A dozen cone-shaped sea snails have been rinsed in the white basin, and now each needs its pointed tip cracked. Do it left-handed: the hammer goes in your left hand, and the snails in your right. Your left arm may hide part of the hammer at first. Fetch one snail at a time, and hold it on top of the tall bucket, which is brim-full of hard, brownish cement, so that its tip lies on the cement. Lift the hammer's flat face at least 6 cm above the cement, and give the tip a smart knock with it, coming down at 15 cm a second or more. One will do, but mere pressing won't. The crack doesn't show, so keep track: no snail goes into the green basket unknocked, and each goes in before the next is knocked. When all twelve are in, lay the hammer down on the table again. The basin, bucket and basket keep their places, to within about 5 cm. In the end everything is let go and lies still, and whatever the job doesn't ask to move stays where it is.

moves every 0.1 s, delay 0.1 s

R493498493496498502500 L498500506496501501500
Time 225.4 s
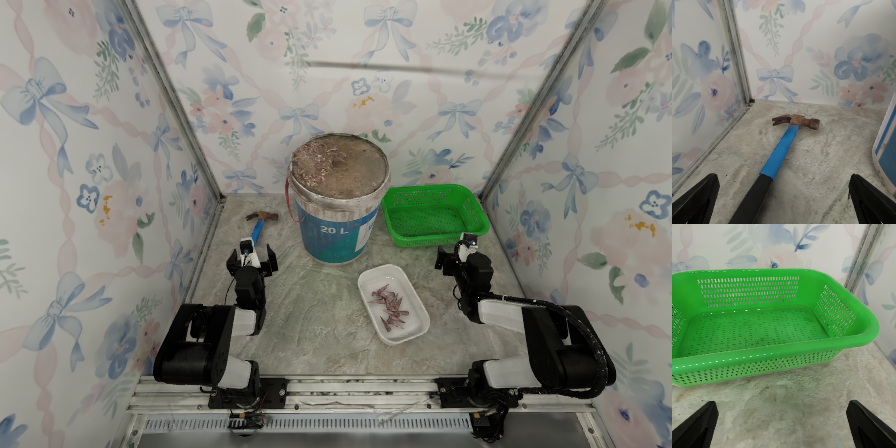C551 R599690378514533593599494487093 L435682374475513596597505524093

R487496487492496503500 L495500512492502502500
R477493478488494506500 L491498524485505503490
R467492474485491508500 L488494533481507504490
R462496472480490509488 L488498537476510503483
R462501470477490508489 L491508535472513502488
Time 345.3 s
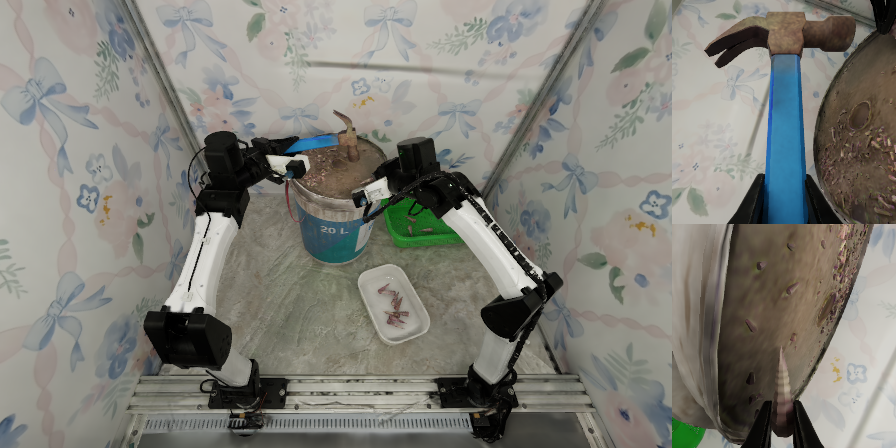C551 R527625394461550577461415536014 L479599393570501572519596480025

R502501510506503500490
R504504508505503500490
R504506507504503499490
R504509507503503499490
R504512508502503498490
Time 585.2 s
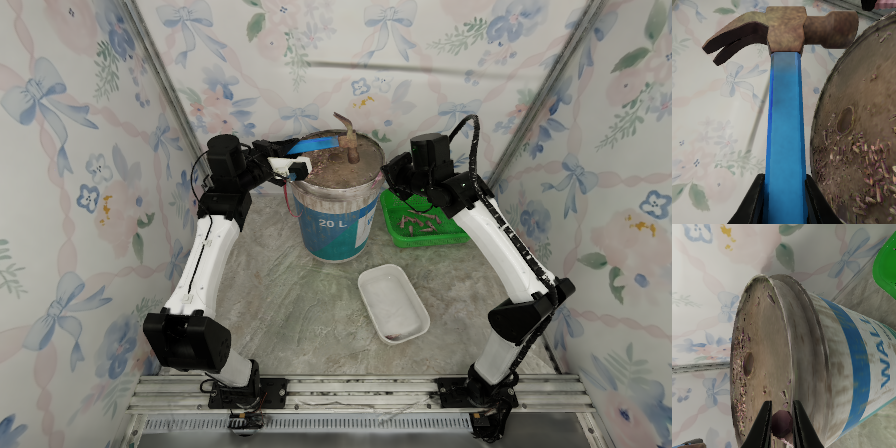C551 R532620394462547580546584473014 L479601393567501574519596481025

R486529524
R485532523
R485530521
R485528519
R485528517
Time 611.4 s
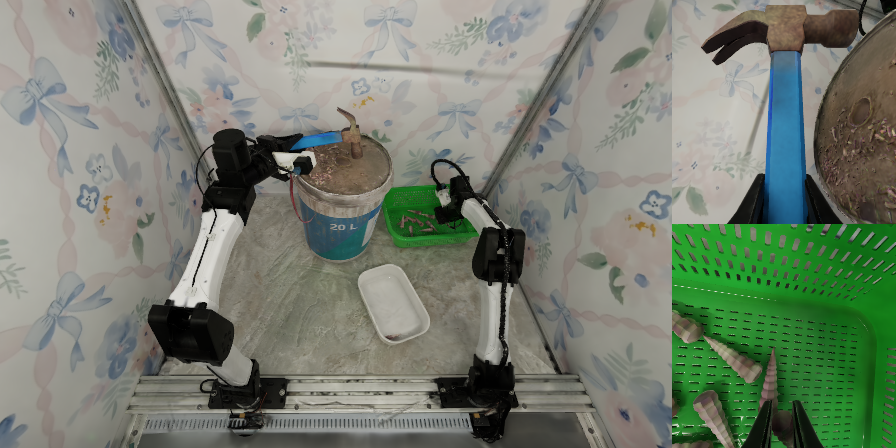C551 R608714430506588547596482520014 L481600396567502575519596480025

R499498499
R499498499
R499498499
R500498499
R500498499
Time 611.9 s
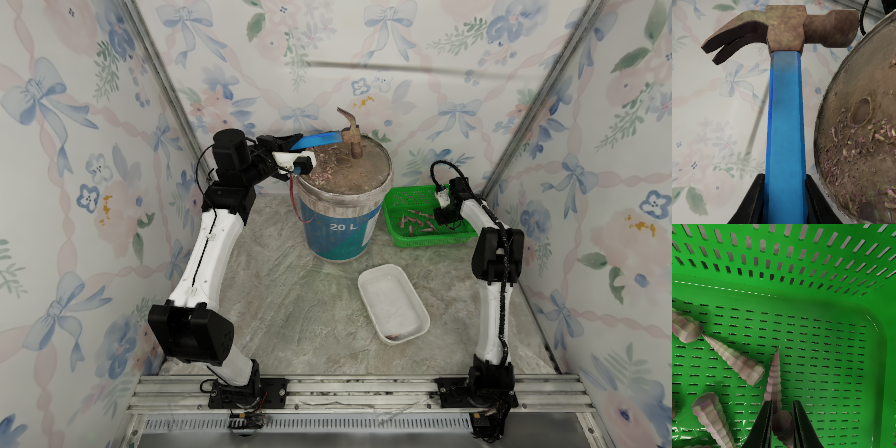C551 R608714430506588547596483520014 L481600396567502575519596480025

R500498499
R500498499
R500498499
R500498499
R500498500
R500498500500500500517
R500498500500500500517
R500498500500500500515
R500497501
R500496502
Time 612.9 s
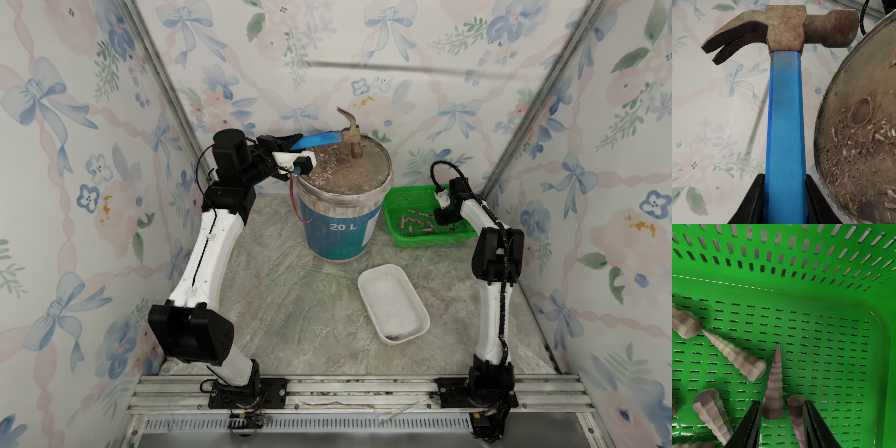C551 R607714430505589546597484520030 L481600396567502575519596480025

R500496503
R500488501
R499479500
R494458489498495499500
R488437480494490499500
R482423467492485498500
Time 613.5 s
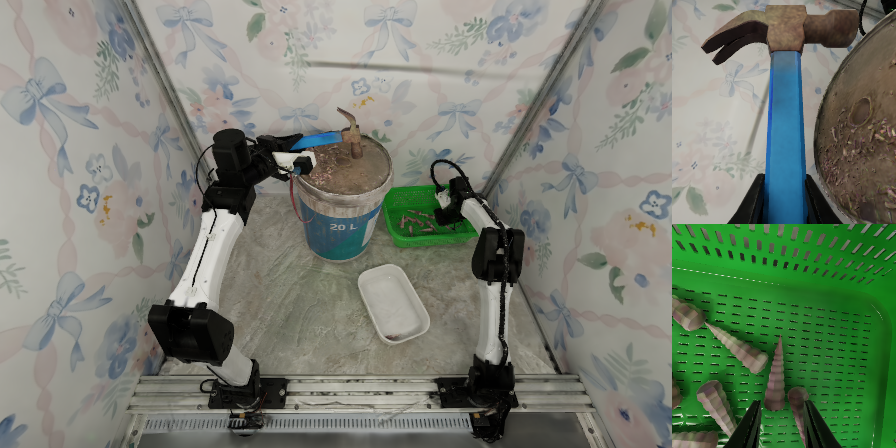C551 R607712428505590543596485521030 L481600396567502575519596480025

R484436472494487499500
R478444460490485499500
R471456450487482499500
R466460438483478499500
R465464437485478499500
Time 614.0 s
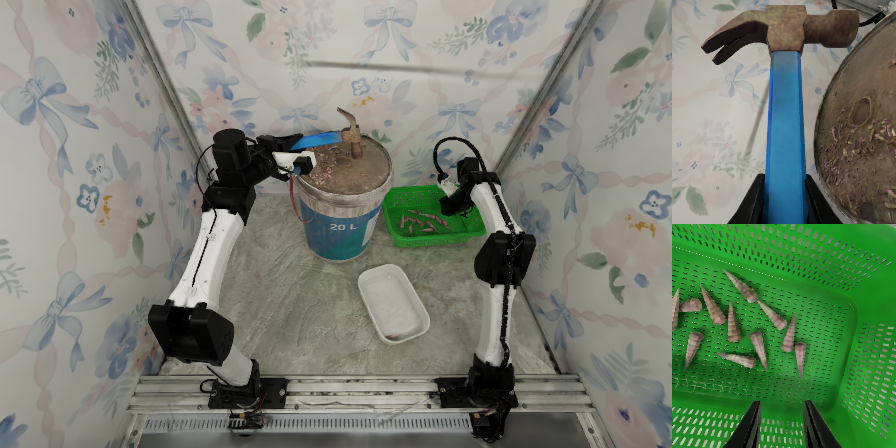C551 R601688416500594533591486538030 L481600396567502575519596480025

R468468442488479500500
R472476447489481500500
R474488448488482500500
R473497449488482500500
R472500449489482501500
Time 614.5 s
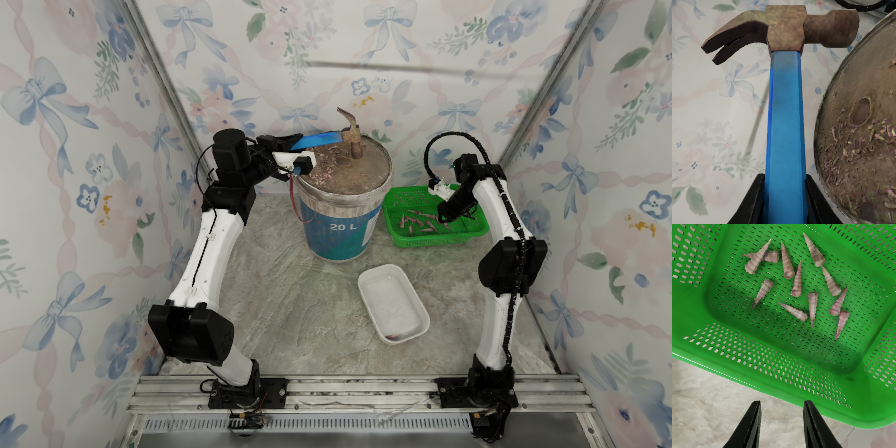C551 R591679397495598520581492558030 L481600396567502575519596480025

R472501451491481501500
R473501453492481502500
R474502455493481502500
R474506456493481502500
R475509457493481502500
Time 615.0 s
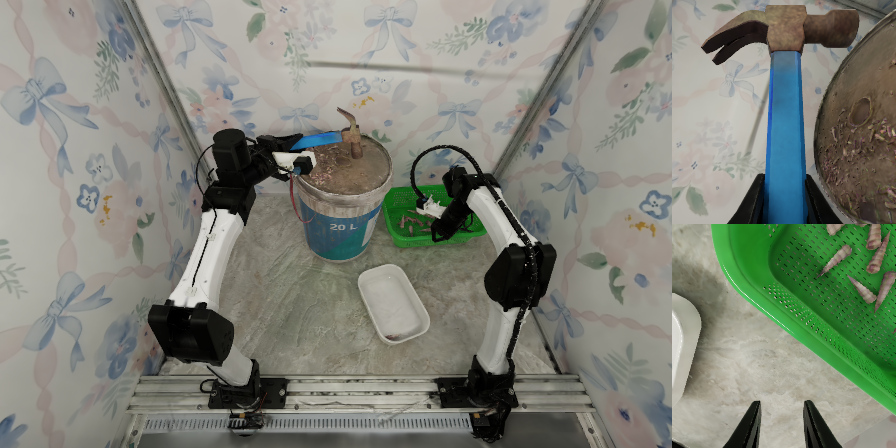C551 R582682379492599506568501573030 L481600396567502575519596480025

R475511458493481502500
R475511459493480503500
R475511459493480503500
R476511459493480503500
R476511457493480503496
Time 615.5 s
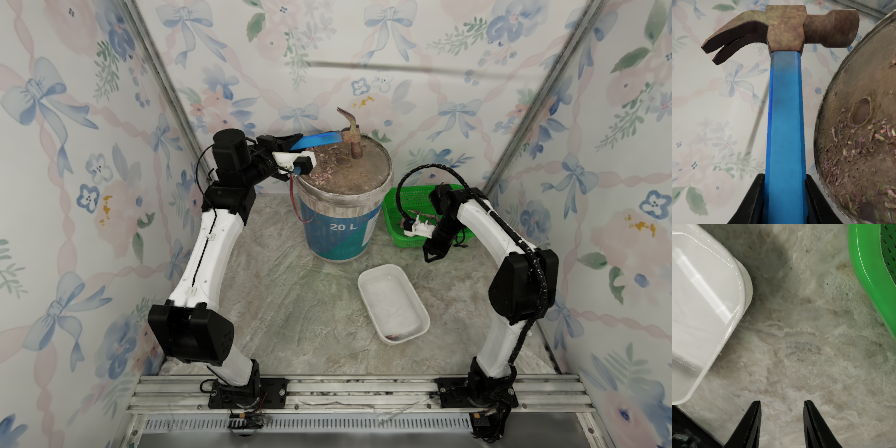C551 R573687364490599494551510585030 L481600396567502575519596480025

R476510457493479503500
R477509456493478503500
R477509456493478504500
R478508454492478504500
R478507453491477503500
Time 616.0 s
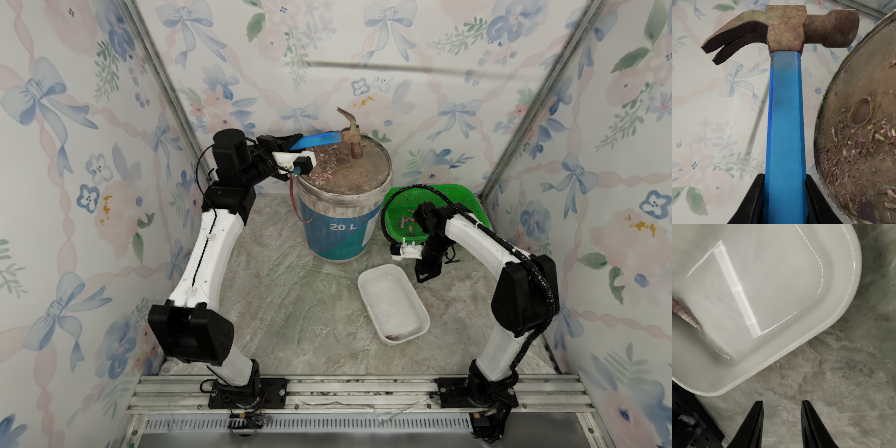C551 R564692349492598483529519594027 L481600396567502575519596480025

R478505452491476503500
R479504451490476503500
R482502450489476502500
R485500453489478502500
R491498459490482501500
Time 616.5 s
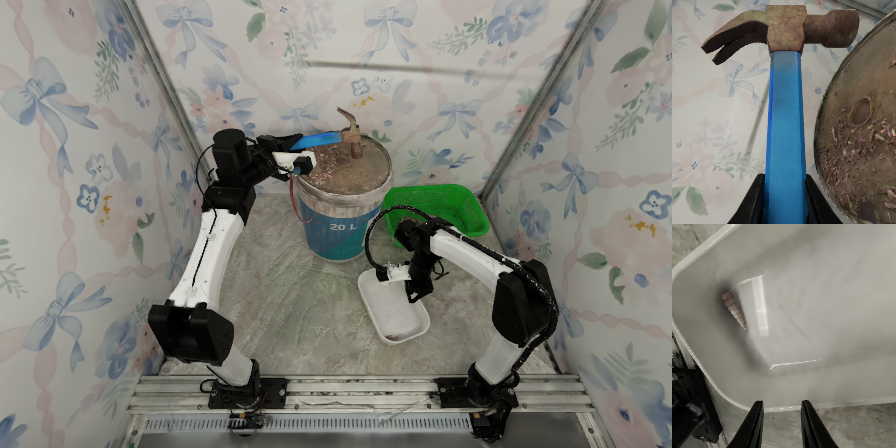C551 R556695336495597475504525597027 L481600396567502575519596480025

R494497462491484501500
R497497466491486500500
R498497468491487500500
R499497470491489499500
R501497472492490499500
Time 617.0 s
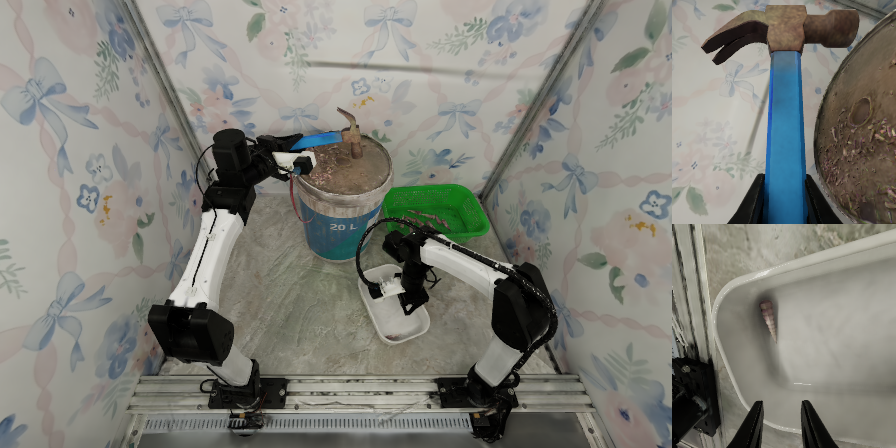C551 R551695327499595470486530594027 L481600396567502575519596480025

R502497474492491499500
R503497476492492499500
R503498477492493499500
R503499476492493499500
R504500477492493498500
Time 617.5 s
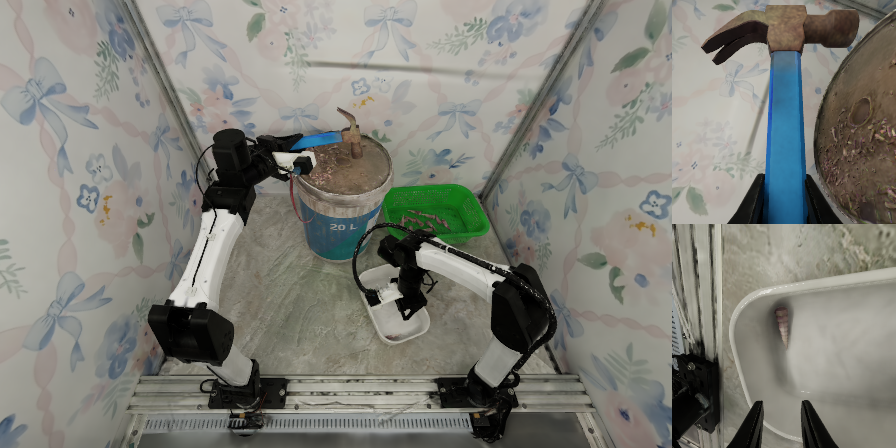C551 R549695324501595468480532593027 L481600396567502575519596480025

R505499480493494498500
R506498483493496498500
R507498484493497498500
R507498484493497498500
R507498484493497498500
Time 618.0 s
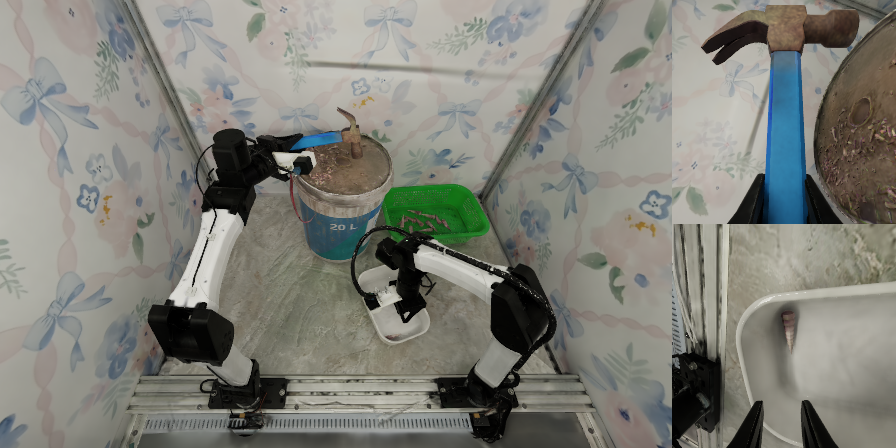C551 R549696322502594466477533592027 L481600396567502575519596480025

R506498486494497498500
R504498490496498499500
R502498494
R501499498
hold
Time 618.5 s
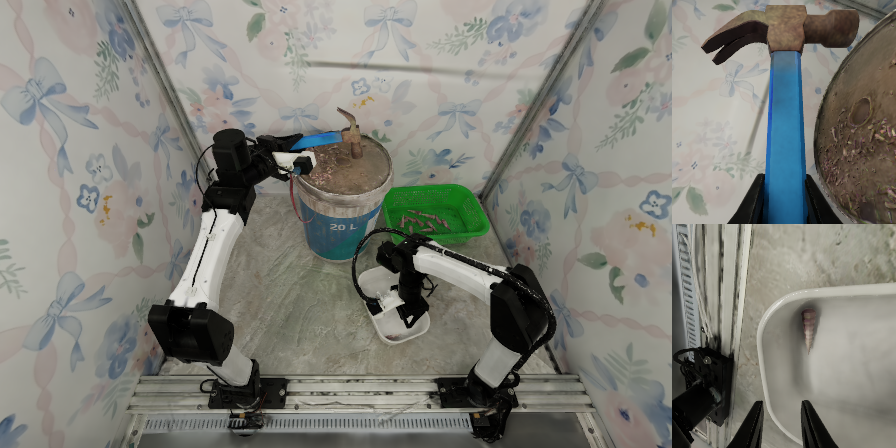C551 R551695319505592461476539589027 L481600396567502575519596480025

hold
hold
R490501498501500502500
R480502496500500503500
R472514494500500504500
R467526496500501506500
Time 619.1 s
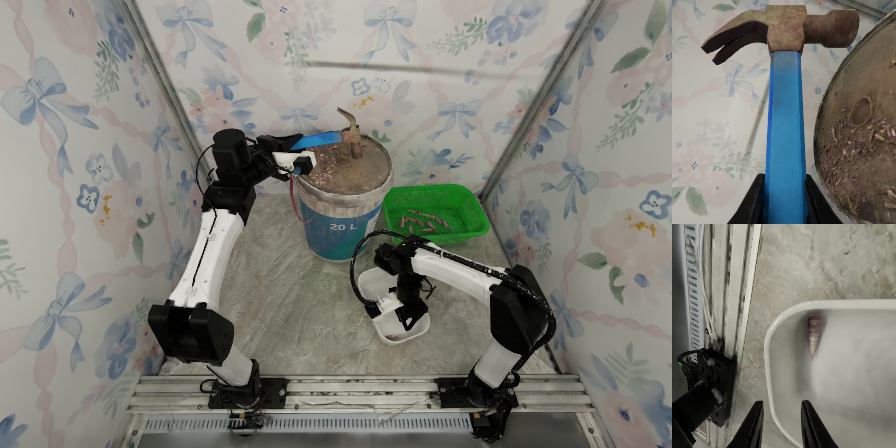C551 R548695316505592461472539588027 L481600396567502575519596480025

R467535500500502506500
R476541502499503503500
R483540506500504502500
R488535507501504502500
R490527507502503502500
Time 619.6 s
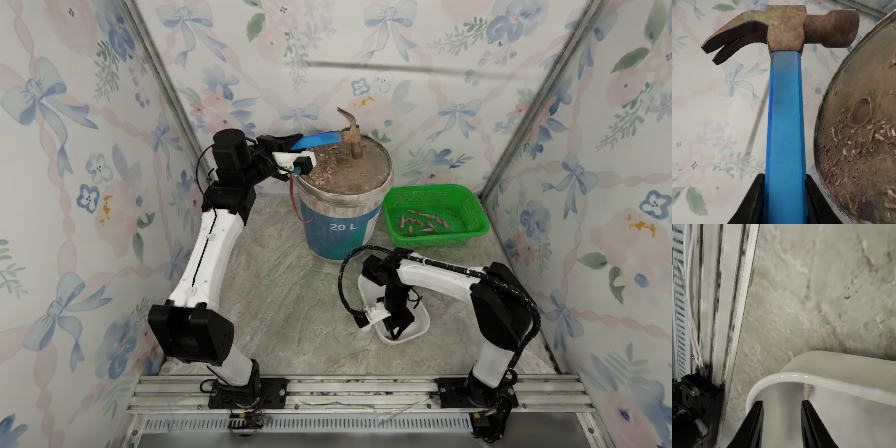C551 R541705314502591459470540587027 L481600396567502575519596480025

R491523507502503502500
R492521507502503501500
R494521505
R495521504
R495517504
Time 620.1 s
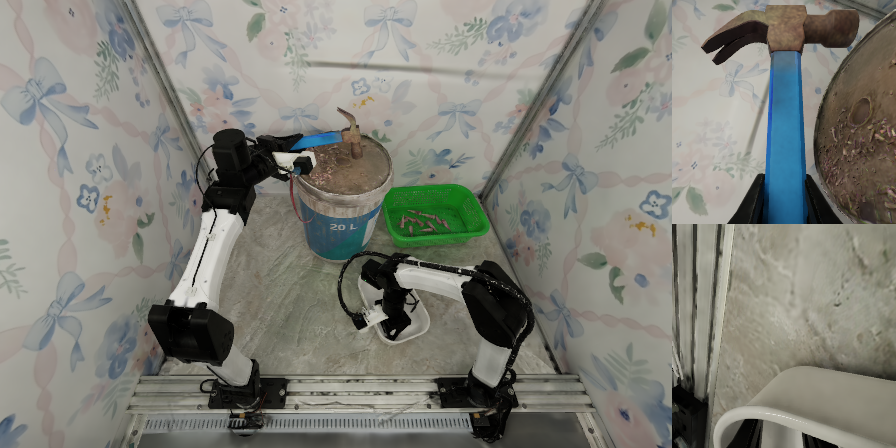C551 R540711314500592460470538588027 L481600396567502575519596480025

R495516504
R495517504
R496517503
R497516503
R497514503
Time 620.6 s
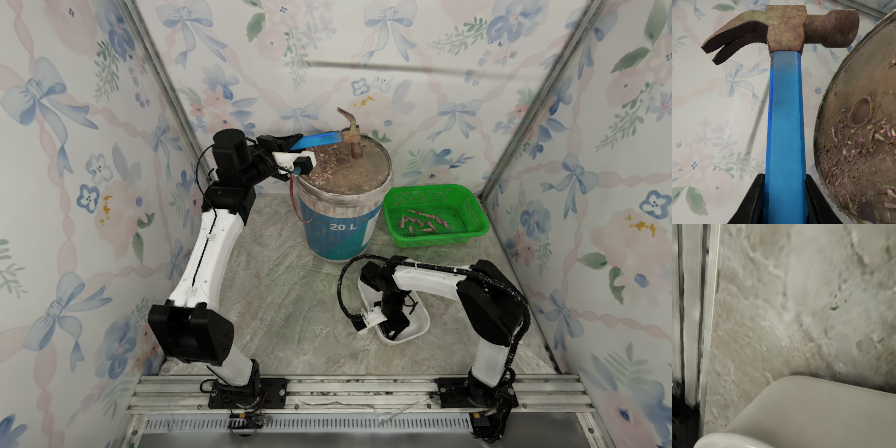C551 R540714315500592460470538588027 L481600396567502575519596480025

R496512503
R497511503
R497510503
R497510503
R498510502
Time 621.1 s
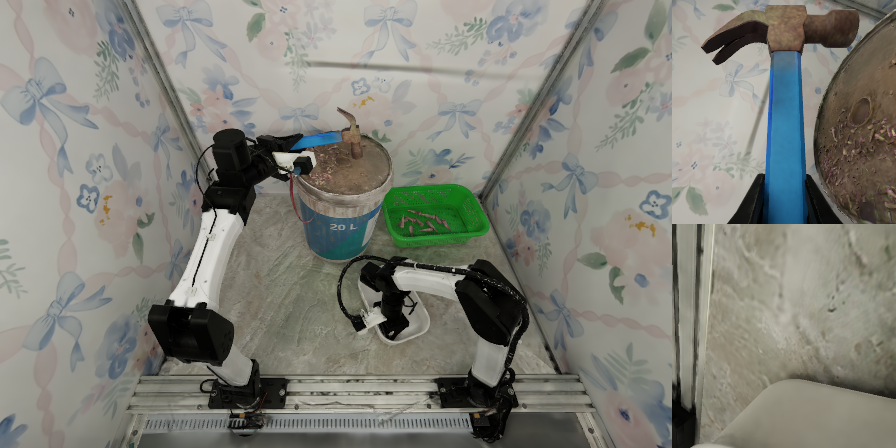C551 R540715315499592461470537588027 L481600396567502575519596480025

R498508502
R498504502
R499502502
R499501501
hold
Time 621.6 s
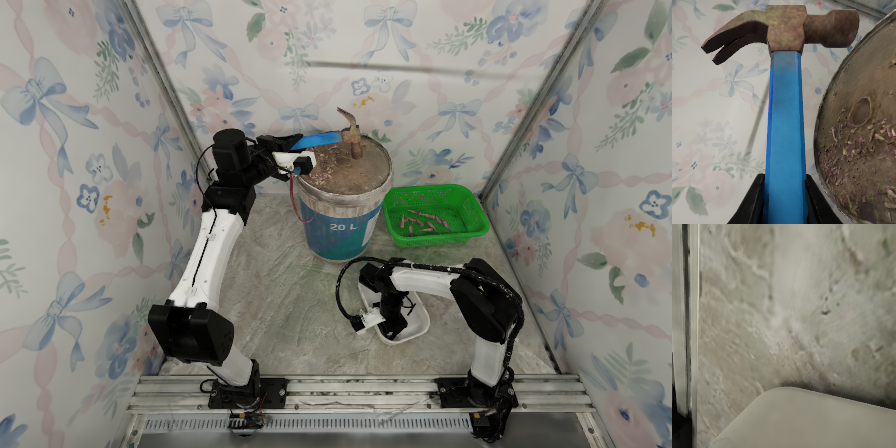C551 R539717315500592460472538588026 L481600396567502575519596480025

hold
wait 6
R499501501500499501474
R499501501500499501474
R499501503501499500487
R498501504502499501487
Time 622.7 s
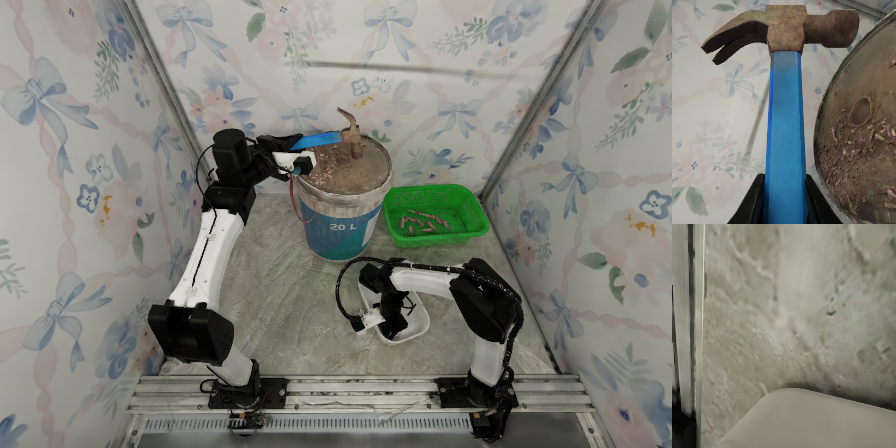C551 R540717314500591459473540588014 L481600396567502575519596480025

R499501504502499501487
R499490504
R499479503
R499469503
R501459501
R506463496
R509470492
R512479490497500497490
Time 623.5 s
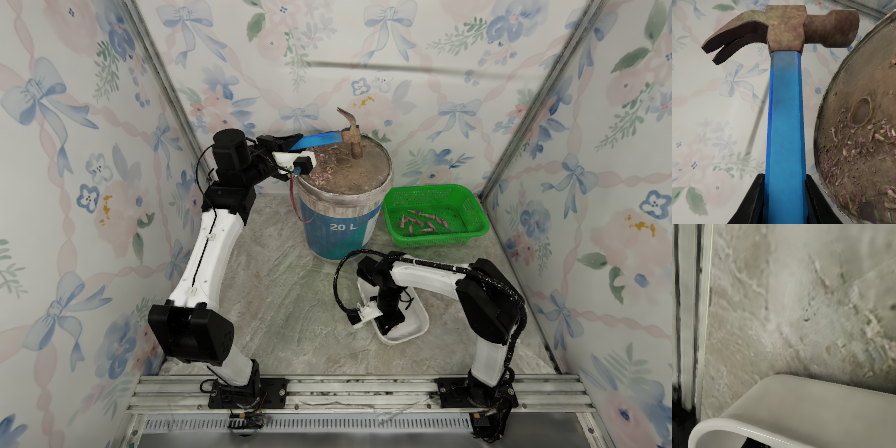C551 R536711318497593462471535589014 L481600396567502575519596480025

R512483490497500497490
R510483491498500497490
R510483492498500498490
R509485493
R507489494
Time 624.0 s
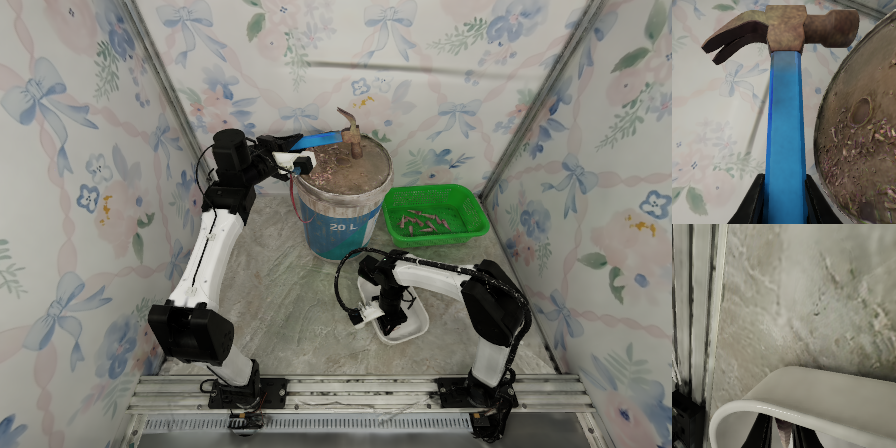C551 R538708316498592462472536589014 L481600396567502575519596480025

R505495496
R503499498
R501500500
hold
R499501501
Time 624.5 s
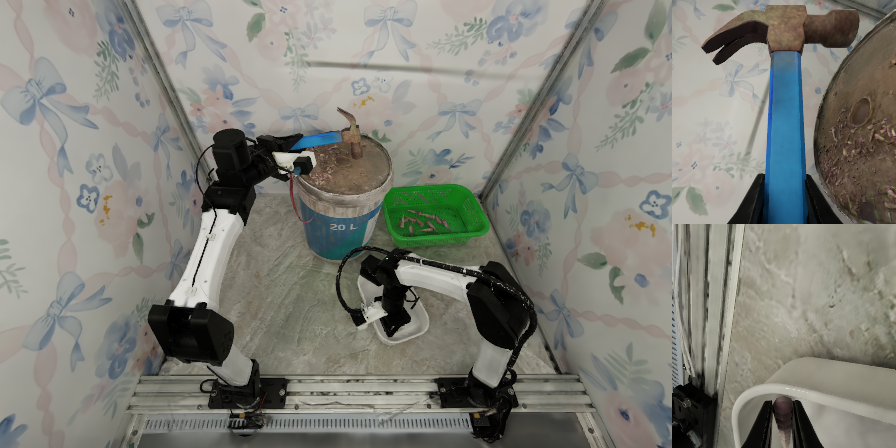C551 R539706315499592460472538588014 L481600396567502575519596480025

R499501501
R498500501
R499501501
R499501501
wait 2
R502499504500501500490
R504497507500503500490
R512497519499505502490
R520498528498506504490
R521499525497504504490
R518509518496501505490
R514519511496497506490
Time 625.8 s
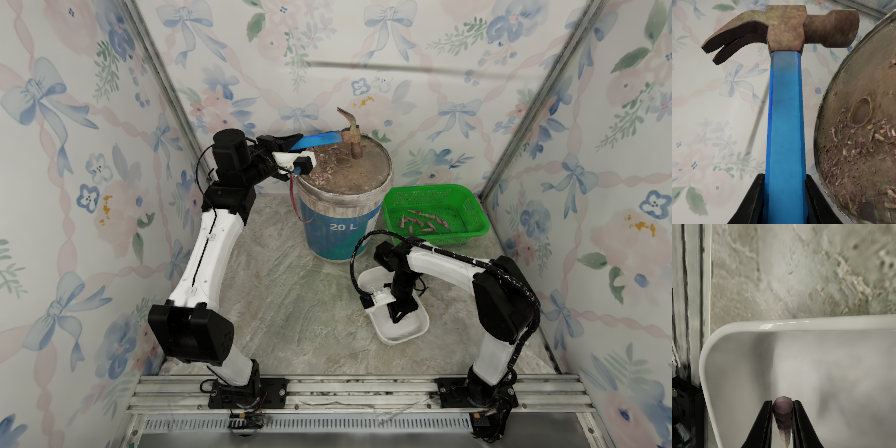C551 R546705326491592462478535591014 L481600396567502575519596480025

R509531505495496506490
R506539502495495505490
R502531498496496504517
R498520497497497503517
R497510497498499503515
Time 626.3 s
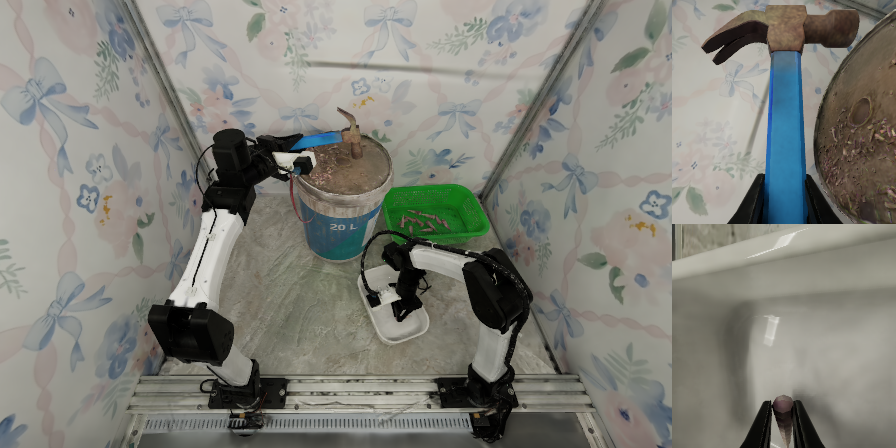C551 R549714329489591459473537589029 L481600396567502575519596480025

R497507496498500502500
R498507495497500501500
R499506494497500501500
R500495494497500501500
R501483495
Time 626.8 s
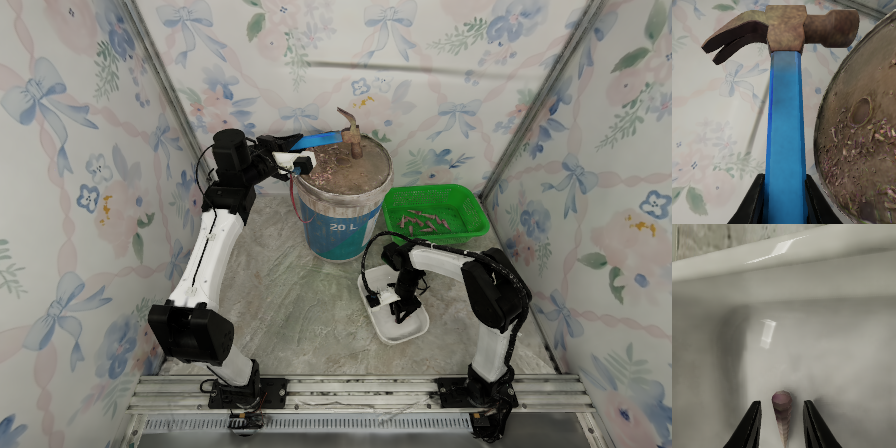C551 R548714328488590459472537589030 L481600396567502575519596480025

R500457496
R500433498
R500439499
R503456495
R507480489496500498500
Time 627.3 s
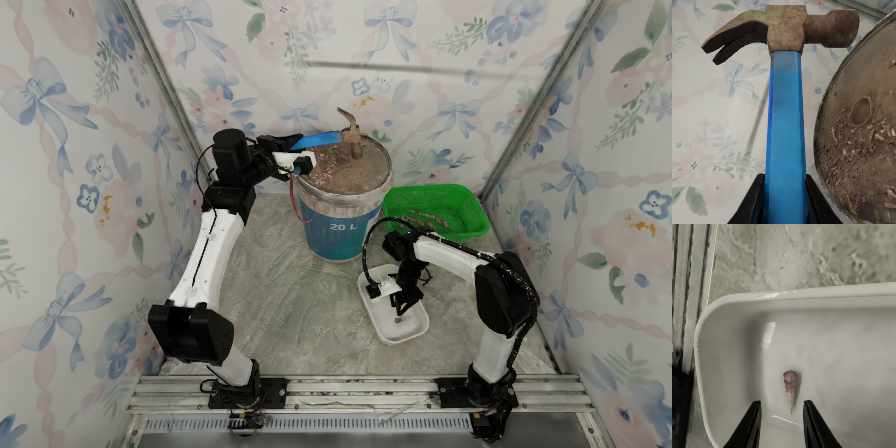C551 R547701330486591460471534589030 L481600396567502575519596480025

R506490491496500497500
R503492495
R502493497
R501493498
R501493499
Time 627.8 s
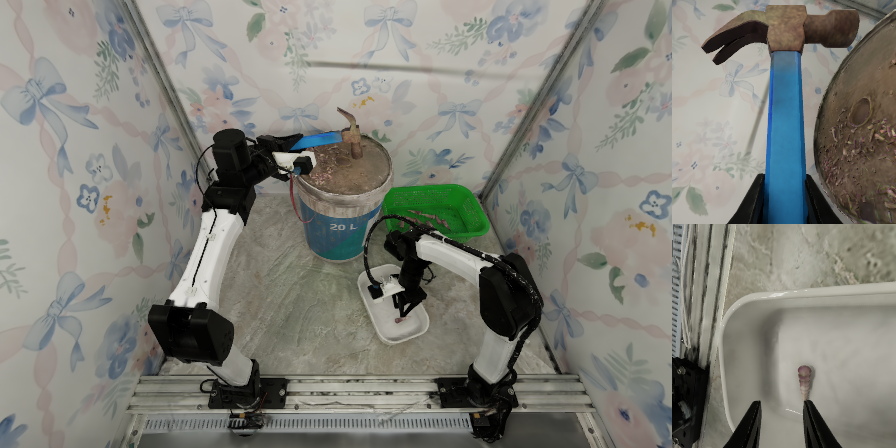C551 R548699328487590457471538588030 L481600396567502575519596480025

R501494499
R500495500
R501497500
R500498500
hold
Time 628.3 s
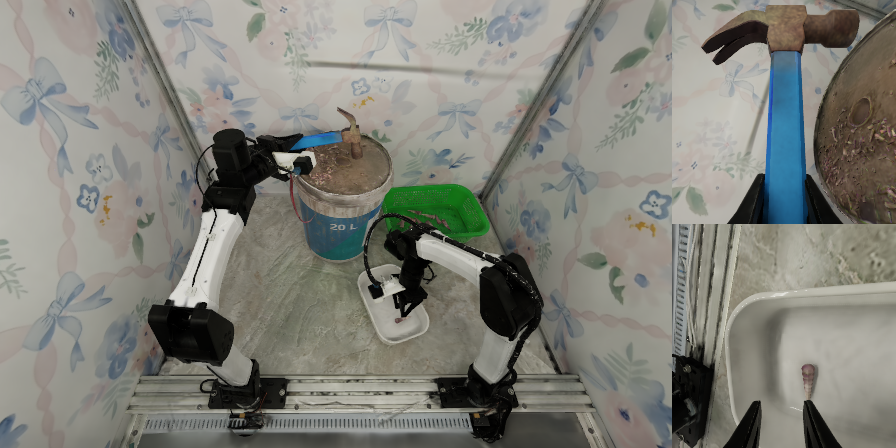C551 R548698327488589456471539588030 L481600396567502575519596480025

hold
hold
hold
hold
hold
hold
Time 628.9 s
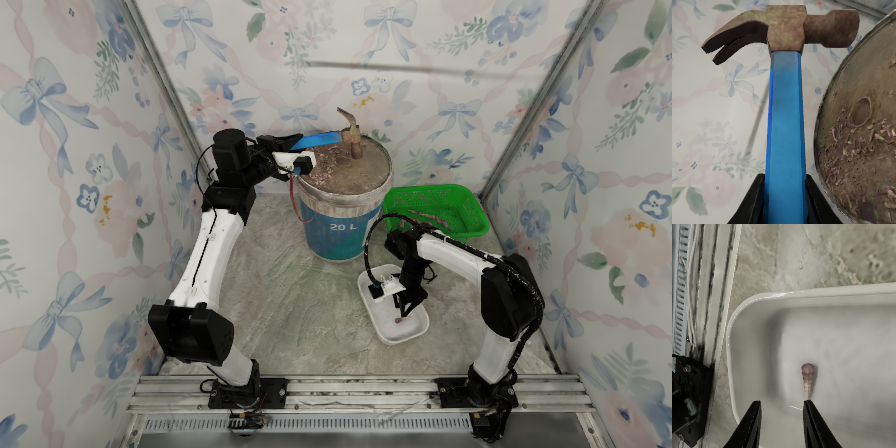C551 R548697328488589457471538588030 L481600396567502575519596480025

hold
R497501499500505496500
R495501498500509492500
R491501496501514487500
R489502495502519484500
R489502495503522482500
R490503495504525482500
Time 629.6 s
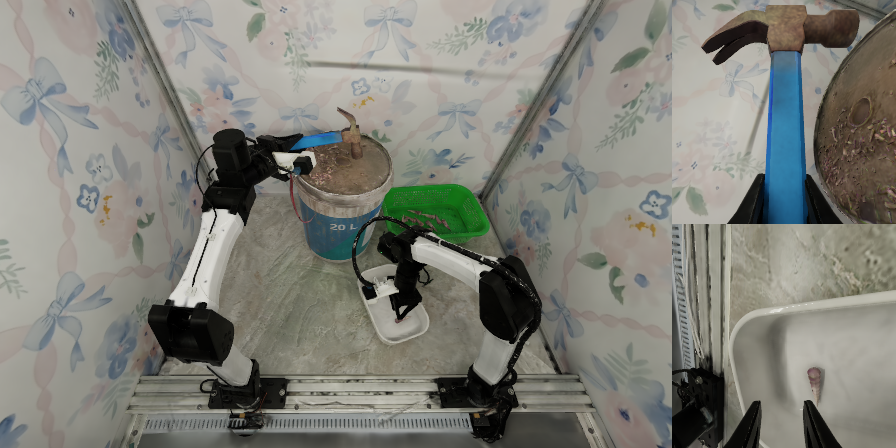C551 R545697324494591459489540591030 L481600396567502574519596480025

R491502496505526482500
R491501496506527483500
R491499496508527484500
R491497496509527484500
R492496496510528485500
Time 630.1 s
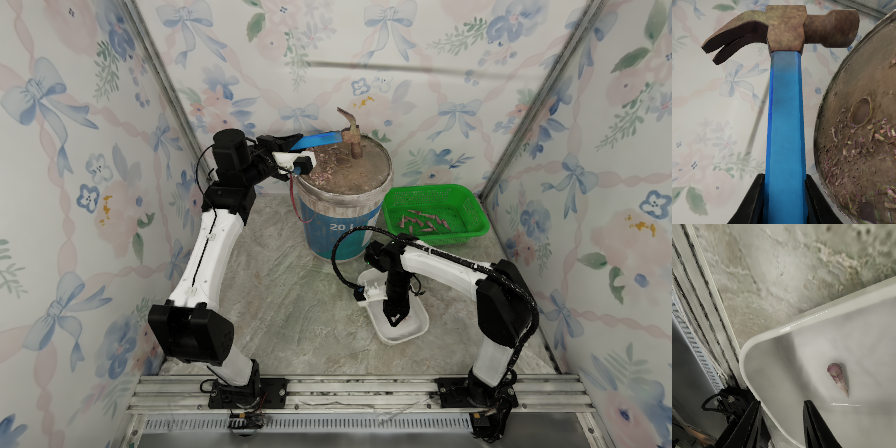C551 R541697320504593464524534591030 L481600396567502574519596480025

R493495496511528486500
R497494496511529487500
R499493496511529488500
R502493496511529488500
R505495496510530488500
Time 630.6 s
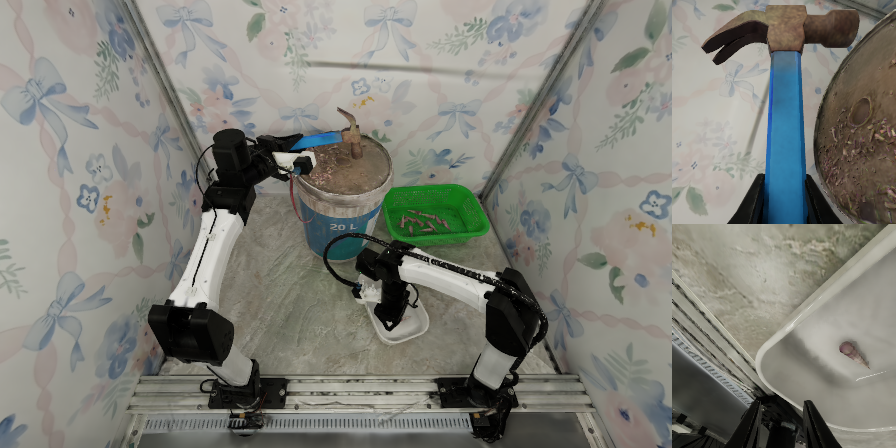C551 R539693316508596473555518581030 L481600396567502574519596480025

R509496496509530489500
R512496497509530489500
R514497498508530490500
R514498499508529490500
R515500501508529491500
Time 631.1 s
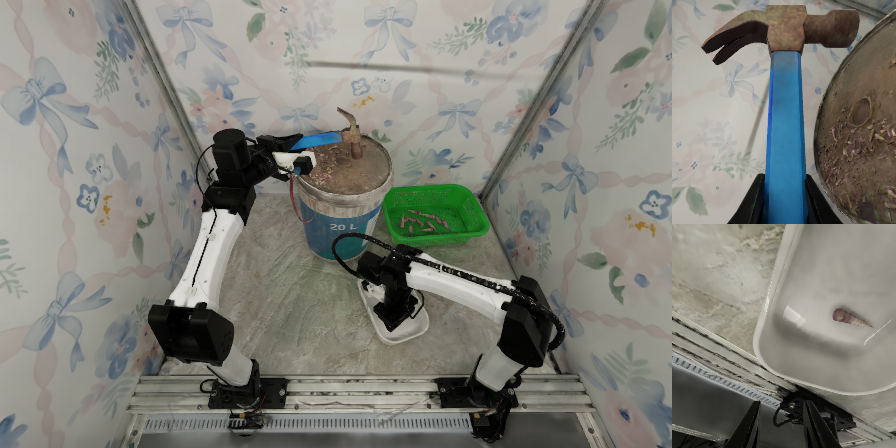C551 R541690315509598480581505558030 L481600396567502574519596480025

R515501503508529491500
R514503505509530491500
R514504507509530492500
R513506509509530492500
R512507512509530493500
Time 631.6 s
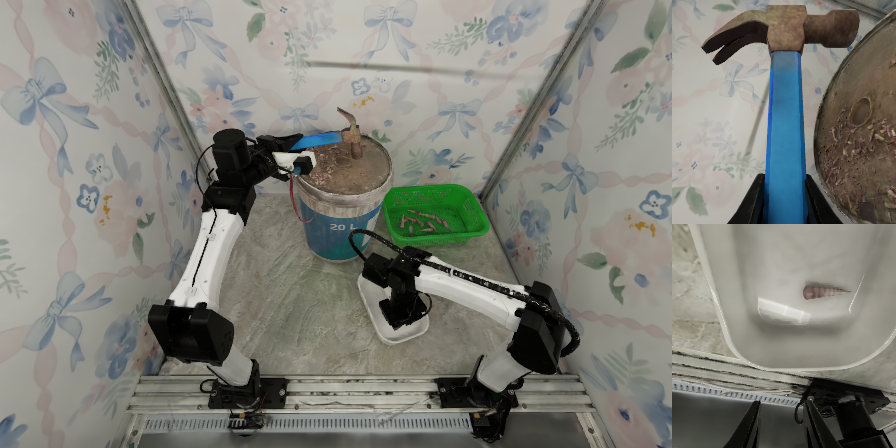C551 R545689314511598484596493527030 L481600396567502574519596480025

R510508514510530494500
R509509516510530495500
R508510516511530495500
R506510517512530495500
R505511517512531496500
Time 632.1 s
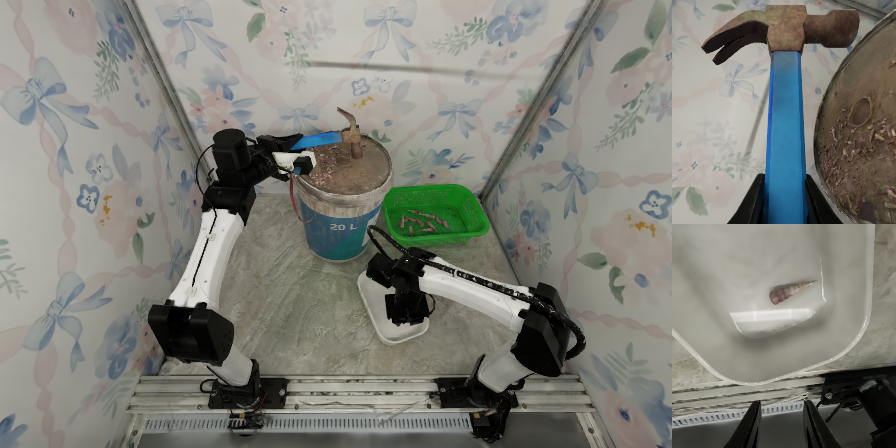C551 R548691317513598488599486493030 L481600396567502574519596480025

R505511518512531496500
R504512519512531496500
R504512519513531496500
R503513519513530497500
R504514518513530497500
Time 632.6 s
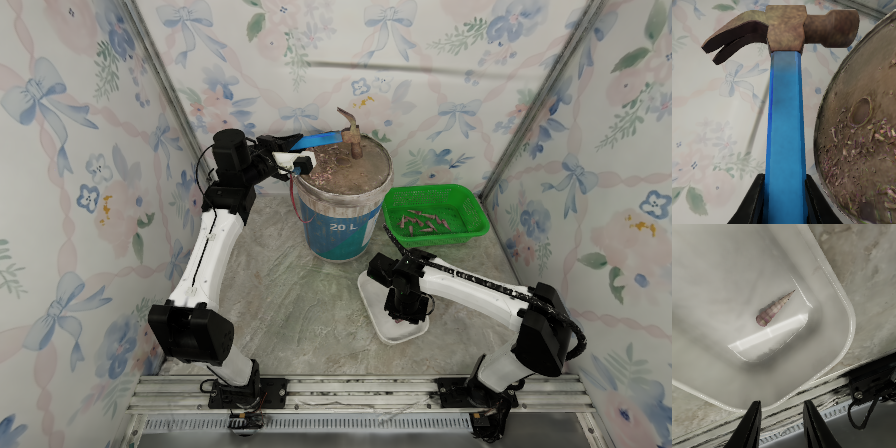C551 R549693320514599493589485457030 L481600396567502574519596480025

R503513519513530497500
R502513519513531497500
R502513518513530498500
R503514517512528497500
R503514515510523497500
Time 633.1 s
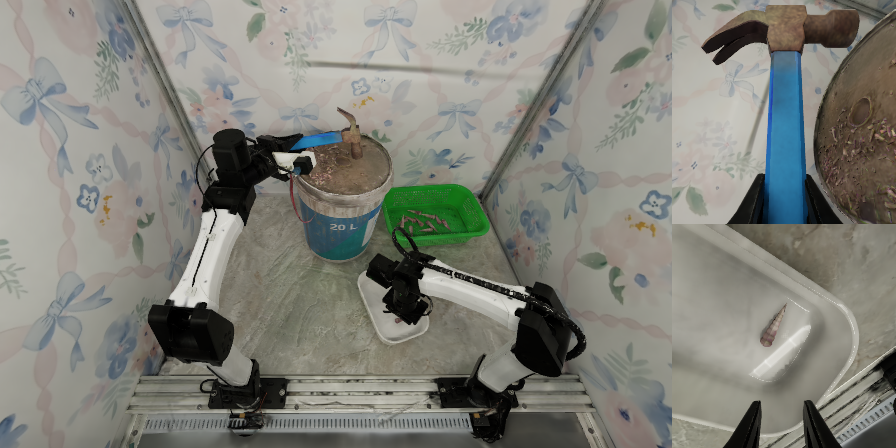C551 R549696324514599500569490429030 L481600396567502574519596480025

R502513516510522497500
R503515515510522497500
R504516514509520497500
R504515512507515497500
R504512511505510497500
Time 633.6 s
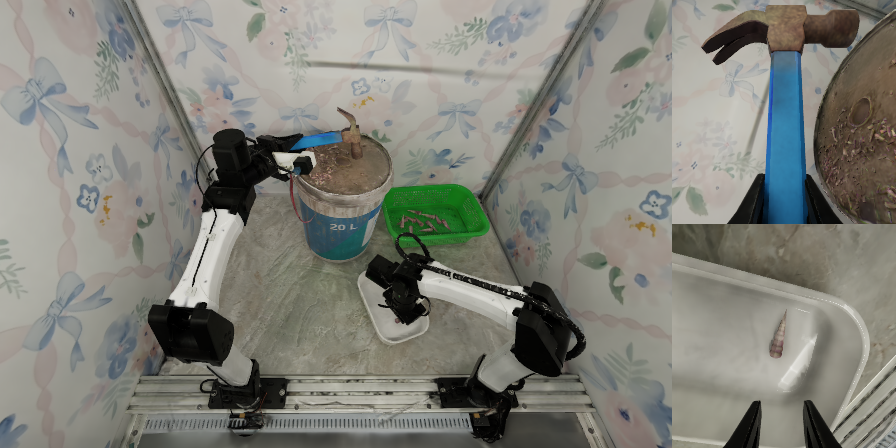C551 R548697326514599505551497414030 L481600396567502574519596480025

R504511509504506496500
R505511508503504496500
R505510508502503496500
R505510508502502496500
R504509506502501496500
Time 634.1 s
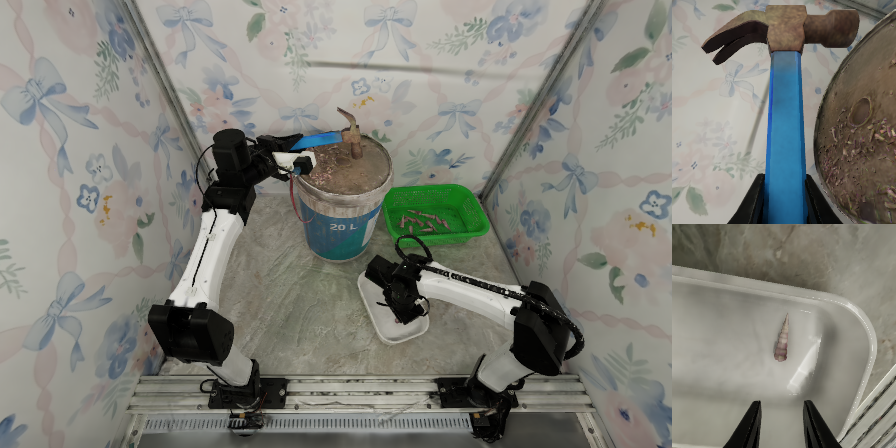C551 R548698327514599506547498412030 L481600396567502574519596480025

R503505504
R501501502
R500500501
hold
hold
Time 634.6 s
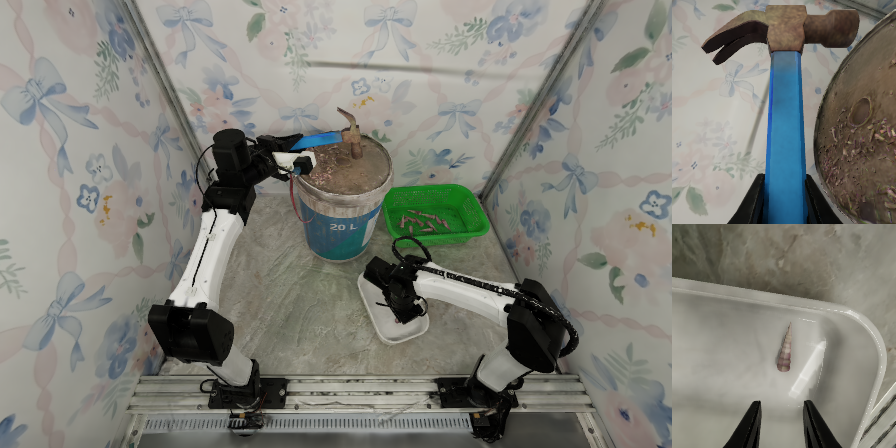C551 R549700329517598508546499411030 L481600396567502574519596480025

hold
R500506499500500499500
R499511499501499498500
R500524499501499497500
R499530500502499497500
R497528501502498498500
R494524502
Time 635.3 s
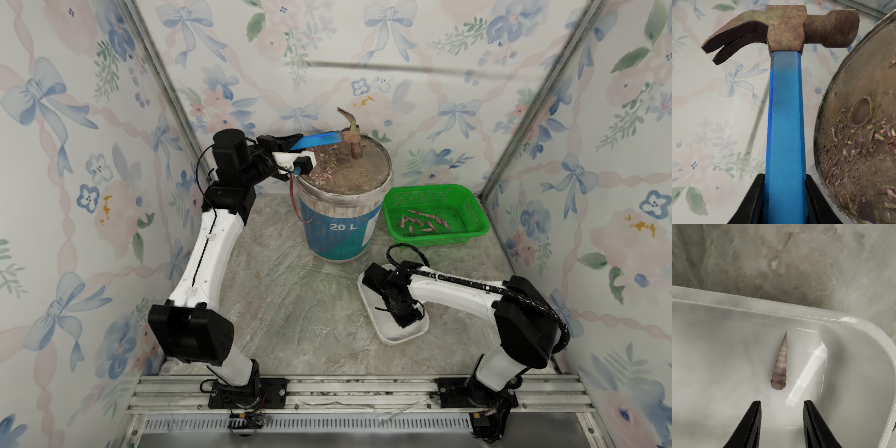C551 R551709328523597507546496411030 L481600396567502574519596480025

R493519504503499501500
R494517502
R495514501
R495511501
R496510501
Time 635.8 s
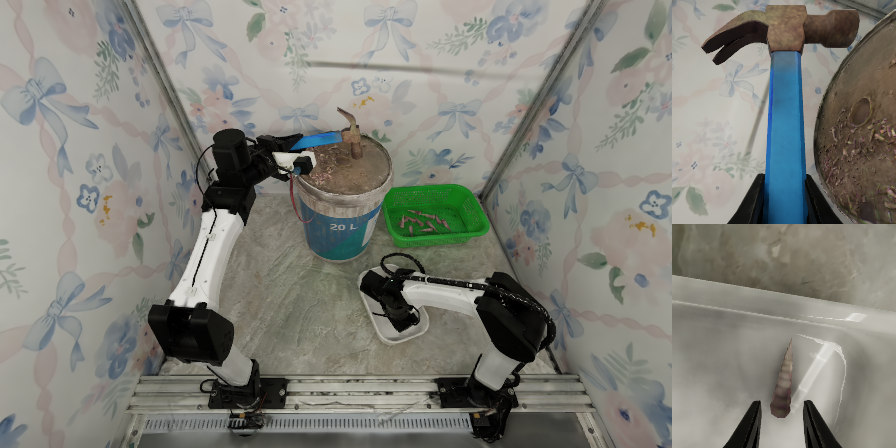C551 R550715328523597509546497411030 L481600396567502574519596480025

R496510500
R497508499
R497507499
R497507499
R498506499
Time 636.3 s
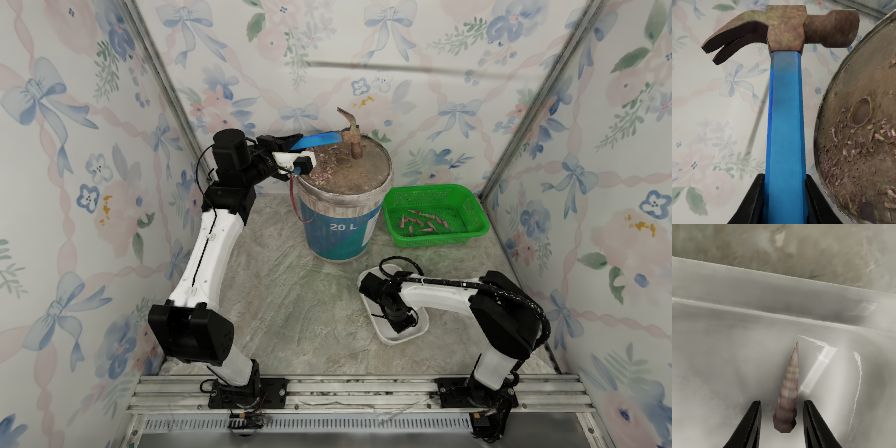C551 R550718329522597510546498411030 L481600396567502574519596480025

R498504498
R498504498
R498504498
R498504498
R498504498
R498504498
R498503498
R498503498
